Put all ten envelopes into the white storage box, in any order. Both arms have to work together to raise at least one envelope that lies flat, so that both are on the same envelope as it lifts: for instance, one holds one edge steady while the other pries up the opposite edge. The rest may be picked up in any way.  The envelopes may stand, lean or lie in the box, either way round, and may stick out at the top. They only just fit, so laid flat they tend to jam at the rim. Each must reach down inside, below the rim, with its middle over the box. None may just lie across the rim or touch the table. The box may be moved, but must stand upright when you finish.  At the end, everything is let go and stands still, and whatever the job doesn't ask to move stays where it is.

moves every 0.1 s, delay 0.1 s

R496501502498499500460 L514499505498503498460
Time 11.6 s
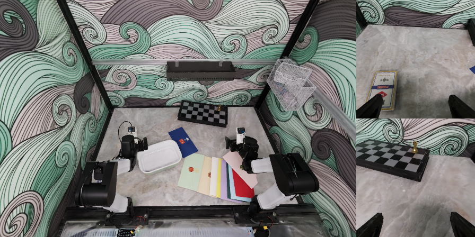C549 R585702389490536593599496512091 L440704384497548588600496505091

R492502504496497501460 L528497511496506495460
R487503508494495501460 L551497517490509492461
R483502510493494502460 L564498522484509489482
R476505511490491502460 L574504516475506488491
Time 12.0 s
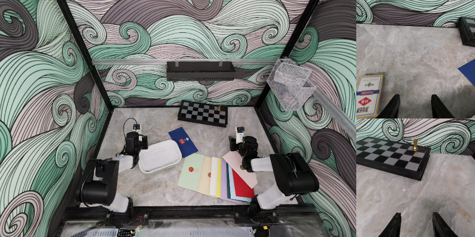C549 R584702391488539592599496514024 L454702389508552585599491496035

R472509509487490503476 L576512507468502489500
R468513509484488504495 L575514493463498493500
R466515507482488504500 L572514483461496496500
R465517505480487505500 L567515474461492500500
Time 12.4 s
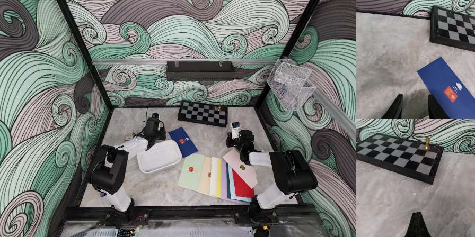C549 R577702395480546587597499522000 L479699395521568571597479491035

R465517503479487505500 L564517468461490502500
R465517500479487506500 L558528461460485505500
R465517498479488506500 L553536456460481508500
R465516496478488506500 L533544452463477513500
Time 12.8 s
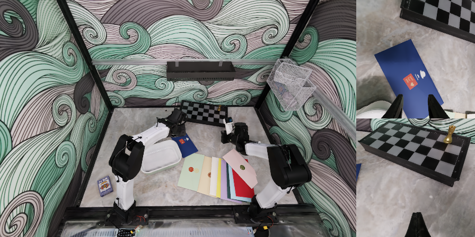C549 R566705399468559574594508534000 L510701391521588543597474504035

R465515496477488506500 L514547450466474516500
R466512495477489506500 L491541453472475519500
R466512493477490506500 L481532460478477519500
R466512490476490505500 L473521471486483515500
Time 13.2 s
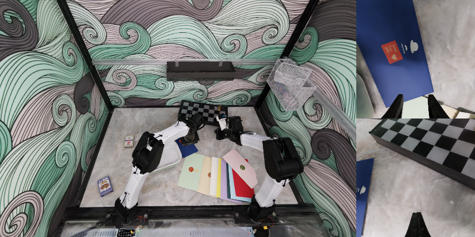C549 R558706402460568561590517540000 L519713380507597521596487525035

R466512489476490505500 L471513479492489511500
R466511489475491505500 L469508484496493508500
R466511488475491506500 L468503485497496506500
R466511487475491506500 L468493489500497503500
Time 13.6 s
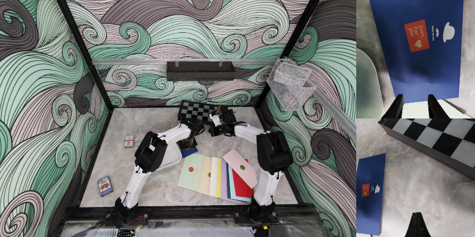C549 R549708403453576544586528543000 L512720373497599511594499535035

R467510486475491506500 L468486494503497501500
R468510485476492505500 L464486494503498501500
R469509485478492505500 L463490492
R471508484479493505500 L463493491
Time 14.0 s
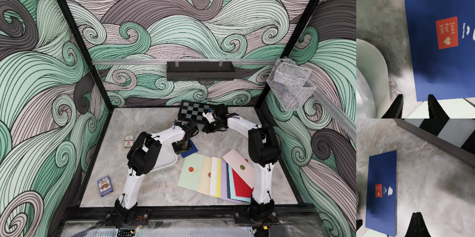C549 R539709405447581526581539543000 L504719369497599511593499538035

R473508484480493505500 L464494491
R475507484482494504500 L467494492
R477506484483494504500 L469494493
R479506484485495503500 L473494494
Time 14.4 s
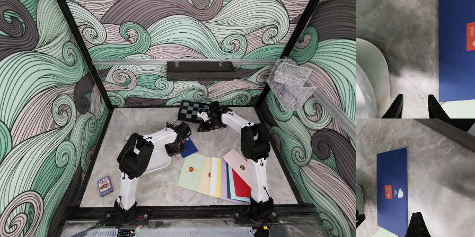C549 R532711405444582513578547542000 L495719366497599512592499538035

R481505485486495503500 L476494494
R483505485488496502500 L486493497
R484505486489496502500 L494492499
R486504486490496502500 L503489502
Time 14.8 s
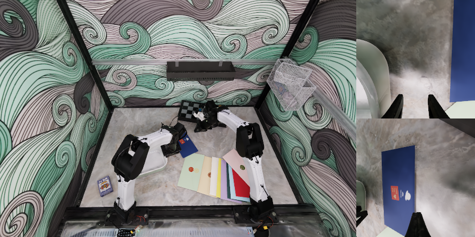C549 R527712404442582505576551541000 L491718365497599513592498538035

R487504487490497502500 L509485504
R491503487491497501500 L507488503
R493503488492498501500 L501497497497500504500
R494503488494498501500 L494505492495499506500
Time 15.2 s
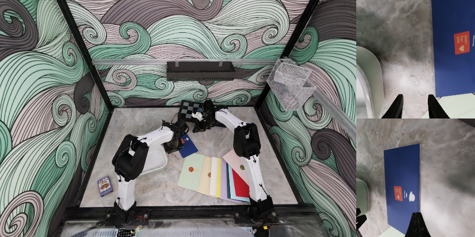C549 R525712404442582501575553540000 L494713368500599517593494537035

R494503489494498501500 L492505492495499506500
R494503489495498502500 L493503494496499505500
R494503490495498502500 L494501495497499504500
R495503491496499501500 L495502496498499503500
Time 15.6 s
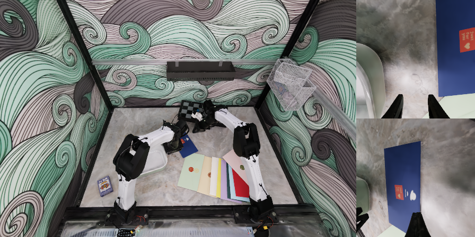C549 R525712403442582499575553540000 L494714367498599514593497537035

R497503494496499501500 L496502497499499503500
R499502496 L498501498
hold
hold
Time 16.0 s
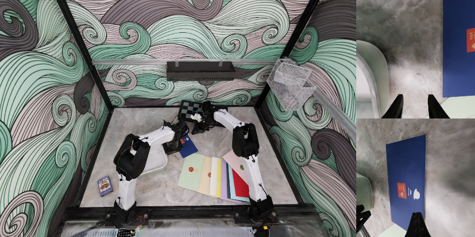C549 R523713401441581495574556538000 L492715366495599512593500538035

R501498502
R501498502
R501498502
R501498502
R501498502
R501498502
R500499502
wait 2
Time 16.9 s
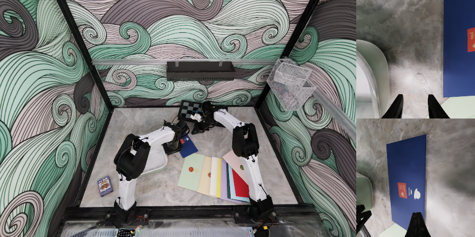C549 R523713401441581495573556539000 L492715366494599512592501538035

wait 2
R500506500 L505501516501498494500
R501512500 L510502530501496490500
R501517499 L510507543500495483500
R501522499 L505512549498494478500
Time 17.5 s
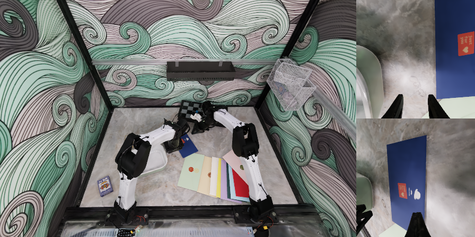C549 R523713401441581496573556539000 L495714371499599514592496540035

R501524498 L502515541496495478500
R501523499 L505515532497496479500
R501522499 L510513517498500484500
R500521499 L510512508499502489500
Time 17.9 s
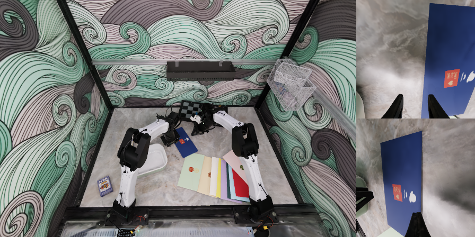C549 R523717401441581495573556539000 L493719384514598512585481549035

R500520499 L508511503500503493500
R501520499 L505512501500502496500
R501519498 L502513499499502497500
R501518498 L500515496498502498500
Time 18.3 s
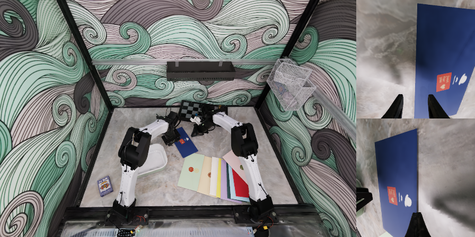C549 R523720401441581496573556539000 L496720386520597514584475548035

R501517497 L499516495497502498500
R501516498 L498516495498502499500
R501516497 L498515495498502499500
R501515497 L498514495498502499500
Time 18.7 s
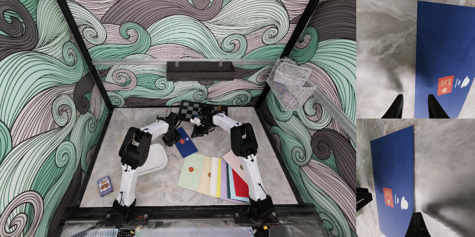C549 R523722401441580496573556539000 L496723386521597514584475548034

R502515497 L498513496498502499500
R502514497 L498512496498502499500
R501513497 L498511495498502499500
R501512496 L498510494498502499500
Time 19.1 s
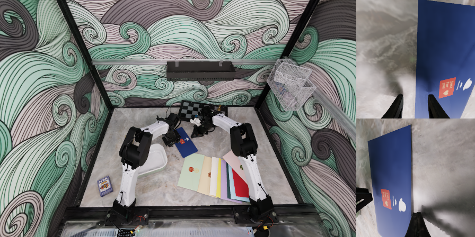C549 R523723401441580496573556539000 L496724386521597514584475548034

R501511496 L498510494497502499500
R502511496 L498509495497502499500
R502510496 L498507496
R502509497 L498507496
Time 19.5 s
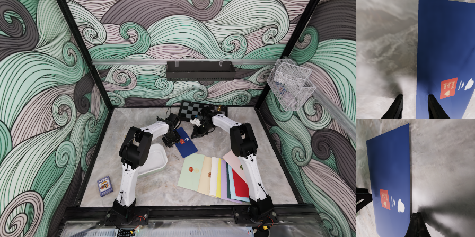C549 R523724401440580496573556539000 L496724386522597514585474547034

R502509497 L498507496
R503508497 L498507496
R503508497499500497500 L498507496
R504508497499500497500 L498507496
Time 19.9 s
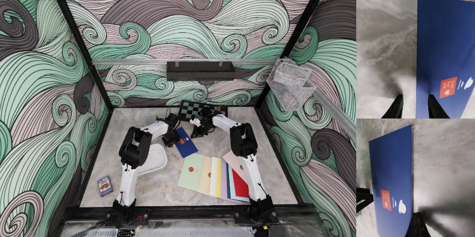C549 R523724401439579496572557539000 L496724386523596513584473547034

R504508497499500497500 L498507496
R505508498499500497500 L498507496
R505508498499500496500 L498507496
R504508498499500496500 L498507496
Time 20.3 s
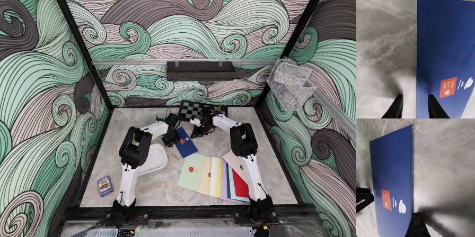C549 R523724401438579496571558539000 L496724386523596513584473546034

R503509499499500496500 L502505500
R501510501499500496500 L506502503
R501510501499500496500 L509502505
R501509502500500496500 L511503506
R502510501500500496500 L510503504
R502510500500500496500 L512503503
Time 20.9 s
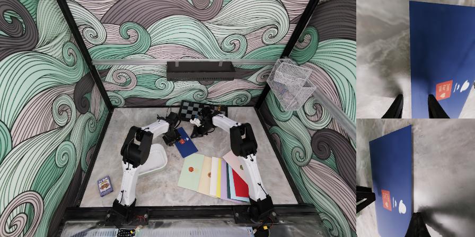C549 R522724401439579495571558539000 L497724388523596512585474547034

R502510500500500496500 L513503502
R502510500500500496500 L514503502
R502510501500500496500 L514504501
R502510501500500496500 L513504501
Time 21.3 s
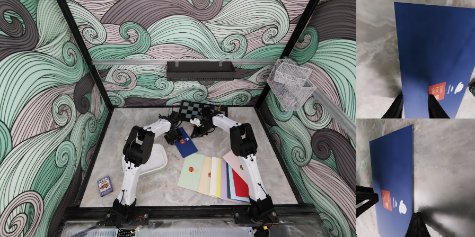C549 R522724401439579495571558539000 L500724390524596512585473546034

R502510500500500496500 L513504501
R502510501500500496500 L515504502
R502510501500500496500 L519504504501499499500
R502510500500500496500 L523504506502499498500
